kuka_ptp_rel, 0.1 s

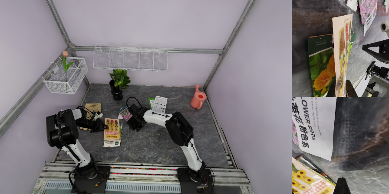R joints 50 126 92 -35 -19 85, 279 107 26, -2 46 -89, -53 -75 -38, 0. L joints 22 102 54 -58 47 20, 262 275 57, 10 -75 -65, 11 -64 76, 11. Camera -127 2 867, 65 0 -76, 2 -100 2

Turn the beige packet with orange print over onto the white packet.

R: PTP_REL {A1 -0.08, A2 0.11, A3 0.04, A4 0.00, A5 0.06, A6 0.15}
L: PTP_REL {A1 0.13, A2 0.13, A3 0.05, A4 -0.07, A5 -0.02, A6 0.19}
L: GRIP(6.4)
